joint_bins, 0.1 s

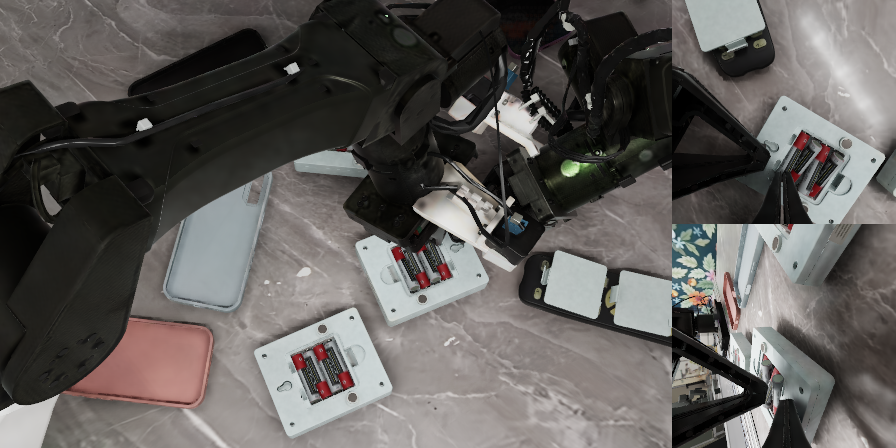R joints 17 116 62 -40 -58 -15, 264 -79 38, -29 80 -52, 33 -43 -84, 0. L joints -46 124 97 -58 20 80, 255 -50 54, -20 -28 -94, -79 61 -2, 5. Camera 11 13 723, 35 3 -94, 1 -100 -3

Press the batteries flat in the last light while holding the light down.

128 128 128 128 128 129 0 128 134 128 128 127 128 9
